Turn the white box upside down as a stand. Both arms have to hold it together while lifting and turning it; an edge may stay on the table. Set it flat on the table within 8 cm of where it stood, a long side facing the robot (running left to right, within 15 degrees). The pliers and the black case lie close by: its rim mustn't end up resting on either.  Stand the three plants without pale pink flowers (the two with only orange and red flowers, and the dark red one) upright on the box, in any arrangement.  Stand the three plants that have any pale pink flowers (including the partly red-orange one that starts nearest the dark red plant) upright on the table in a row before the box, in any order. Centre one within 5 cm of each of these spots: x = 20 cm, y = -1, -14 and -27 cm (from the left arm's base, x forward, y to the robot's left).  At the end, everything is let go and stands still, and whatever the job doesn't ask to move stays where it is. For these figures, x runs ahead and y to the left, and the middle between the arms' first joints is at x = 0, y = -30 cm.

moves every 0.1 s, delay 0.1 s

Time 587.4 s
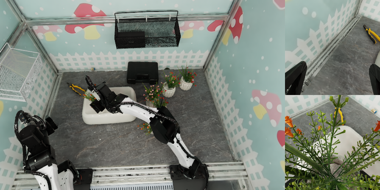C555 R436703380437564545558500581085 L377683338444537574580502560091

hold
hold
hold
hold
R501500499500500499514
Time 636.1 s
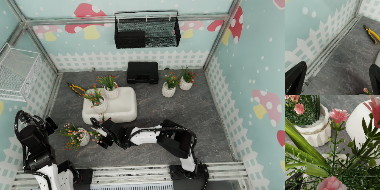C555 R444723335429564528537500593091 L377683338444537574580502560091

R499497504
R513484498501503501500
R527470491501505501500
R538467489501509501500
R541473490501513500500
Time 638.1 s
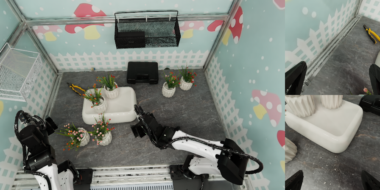C555 R500705351456561566584502555091 L377683338444537574580502560091

R540506526499510496500
R538506525499509496500
R536506525499507496500
R534506524499506497500
R534505525499506497500
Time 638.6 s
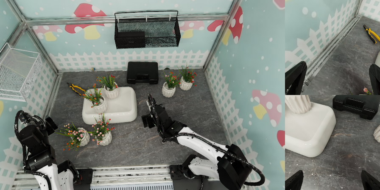C555 R515704362467561572591502540091 L377683338444537574580502560091

R532504526499506497500
R530503528499505497500
R529501531500505498500
R528496534501505499500
R526492536502504499500
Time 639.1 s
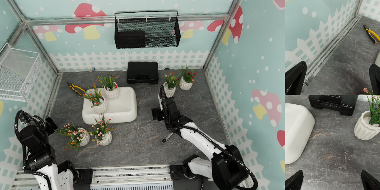C555 R530706372478564573596501528091 L377683338444537574580502560091

R526490538503504499500
R526491539503504499500
R526492538503504499500
R516493528503501499500
R514493527503501499500
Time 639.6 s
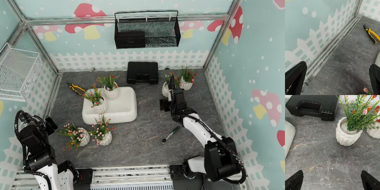C555 R543705386487565575599501516091 L377683338444537574580502560091

R514494526503501499500
R515494528503501499500
R513495522502501499500
R509495520502500498500
R507495519502500498500
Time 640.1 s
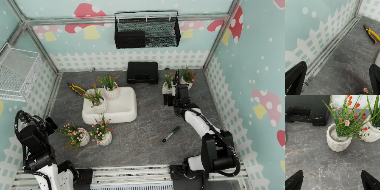C555 R548704392489564576599501513091 L377683338444537574580502560091

R508498518
R509500516
R508499515501500499500
R507498515
R507498515502500499500
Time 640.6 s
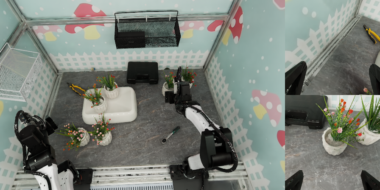C555 R551703396491564576599501511091 L377683338444537574580502560091

R507499515
R505499513
R503498512
R501497510
R501498510
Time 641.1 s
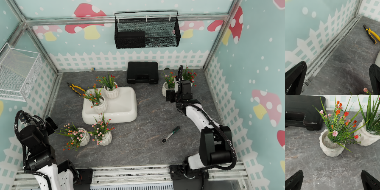C555 R552703397491564576599501510091 L377683338444537574580502560091

R502498510
R502498508
R501499505
R500499502
hold
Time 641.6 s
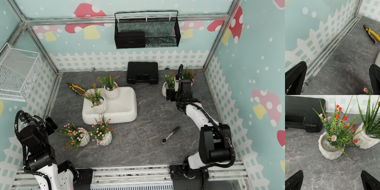C555 R553703399491563577599500511091 L377683338444537574580502560091

hold
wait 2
R499508510
R498516520
R497522528
R497522530
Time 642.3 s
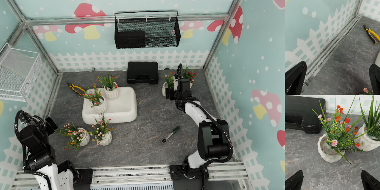C555 R552706403491564577599500512091 L377683338444537574580502560091

R496518531
R496515532
R496514530
R497513526
R497511521
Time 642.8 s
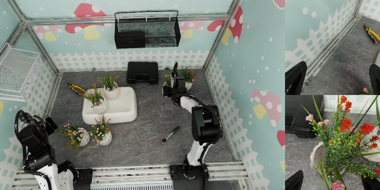C555 R551717416491564576599500512091 L377683338444537574580502560091

R498506513
R498505511
R498505509
R497506510
R498508508
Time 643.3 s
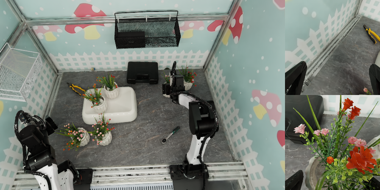C555 R550719421491563577599500512091 L377683338444537574580502560091

R498508507
R498507507
R498508507
R498506505
R498505502
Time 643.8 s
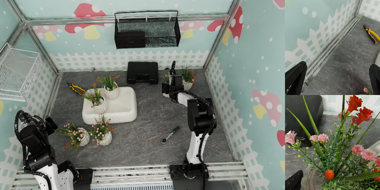C555 R550721424491563577599500512091 L377683338444537574580502560091

R498503500
R498503500
R498503499
R499503499
R499503499
R500503499
R500503499
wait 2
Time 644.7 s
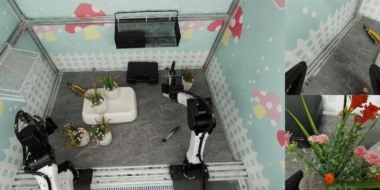C555 R550722425491563577599500512091 L377683338444537574580502560091

hold
R500501499499501500472
R500501499499501500472
R501501499499501500478
R501501500499501500478
R501501499499501500478
R498487495499500500490
R495473491499499500490
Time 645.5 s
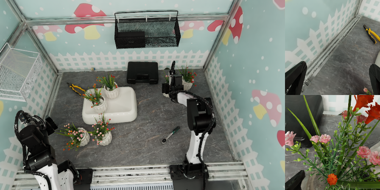C555 R550722424491563577599500511085 L377683338444537574580502560091

R486459477500495499490
R476445464501492499490
R470441462504490500490
R470446464506489500490
R472459465505489500490
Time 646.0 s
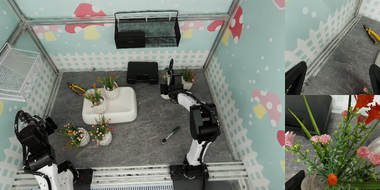C555 R544711415487566574599501516085 L377683338444537574580502560091

R474471464503489500490
R472474463502488499490
R470471463504487500490
R469469464505486500490
R470470464506486500490
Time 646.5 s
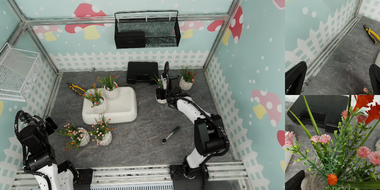C555 R534704401479567571596501527085 L377683338444537574580502560091

R469473464506486500490
R469476463505486501490
R469479463505486501490
R469480464505486501490
R468481464505486501490
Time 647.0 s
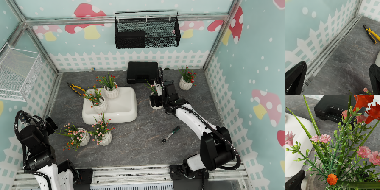C555 R521699385468567567591501542085 L377683338444537574580502560091

R468482464505486501490
R469484464505487501490
R470486464505487501490
R470488465505487502490
R470489467505488502490
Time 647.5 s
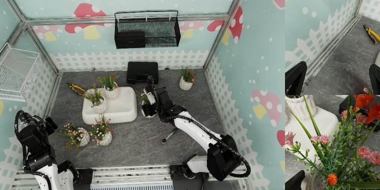C555 R508697369456567560581501559085 L377683338444537574580502560091

R471491469506488502490
R471492469506489503490
R471493470506489503490
R469492473506489504490
R468492476507489505490
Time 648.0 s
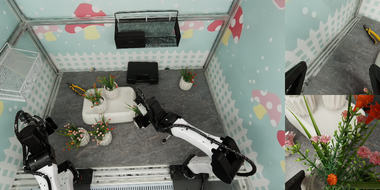C555 R497701356449569551571501571085 L377683338444537574580502560091

R467494477507490506490
R466500479506490506490
R466504480506490506490
R467510483506490506490
R468512485506490507490
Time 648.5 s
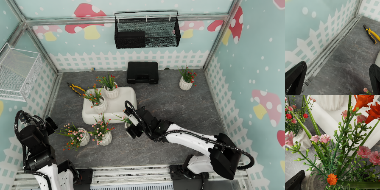C555 R486706343441569542559501581085 L377683338444537574580502560091

R476502493506493507490
R478501497506495508490
R480500498507495509490
R480505497506495508490
R485501497505496507490
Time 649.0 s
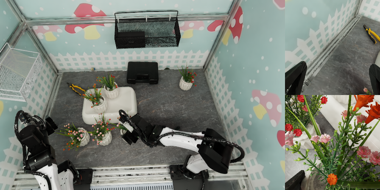C555 R480715339438569538552501585085 L377683338444537574580502560091

R487497500505497507490
R489493502506497509490
R489496502506497508490
R491498501505498507490
R491496501505498506490
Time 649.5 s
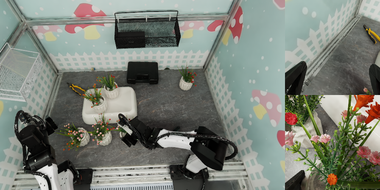C555 R478721338437568537551500586085 L377683338444537574580502560091

R492496501505497506490
R493498500504498506490
R495501499503498505490
R496500498503498503490
R498500497502498502490
